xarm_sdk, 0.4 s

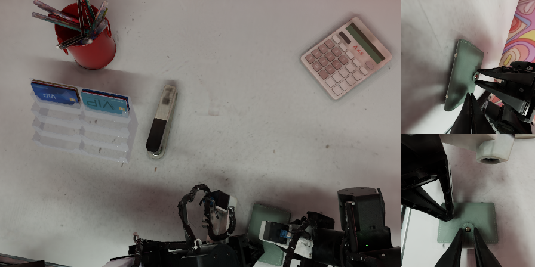R 175 -142 31, 3 64 -77, 100 -6 -2, 21. L 145 -103 37, 27 -73 -63, 22 -59 78, 0. Camera 158 -5 817, 23 6 -97, 18 -98 -1
right.set_servo_cartesian([174.9, -141.8, 31.2, -178.8, -39.5, 85.8])
right.set_gripper_position(193)
left.set_servo_cartesian([144.6, -102.6, 37.2, 129.1, 0.2, 20.5])
left.set_gripper_position(0)

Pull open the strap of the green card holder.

right.set_servo_cartesian([174.8, -141.8, 31.1, -178.8, -39.5, 85.7])
right.set_gripper_position(0)
left.set_servo_cartesian([145.7, -102.8, 28.8, 129.1, -0.1, 20.8])
